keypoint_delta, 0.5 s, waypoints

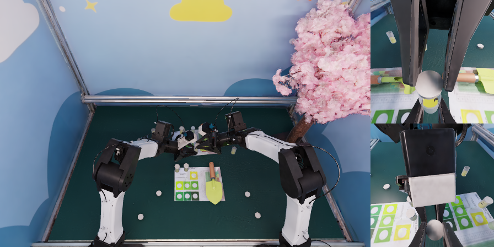R 71 760 525, -88 46 8, 8 -2 100, 22. L 52 812 524, 90 42 9, 10 0 -100, 19. Camera 895, 1 76 65, 100 -1 0

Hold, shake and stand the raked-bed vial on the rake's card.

R495511498502501512500502485 L501500499498501512501502485
